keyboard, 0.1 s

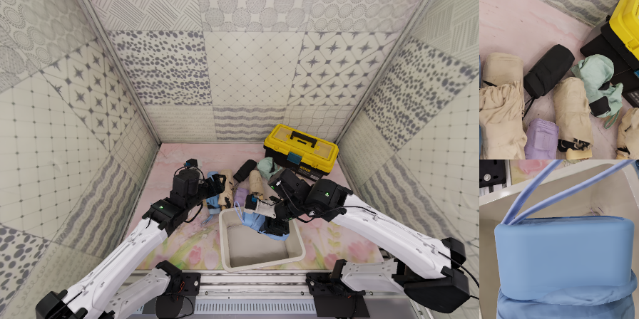R 76 564 190, -54 84 -4, 12 13 98, 50. L -92 567 353, 40 52 76, 81 -58 -3, 83. Camera 800, 0 77 63, 100 -1 0

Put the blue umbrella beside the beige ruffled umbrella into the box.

R> a1 f3 s3 q3 l3 x41 L> a5 r3 w7 k2 q2 j6 x6
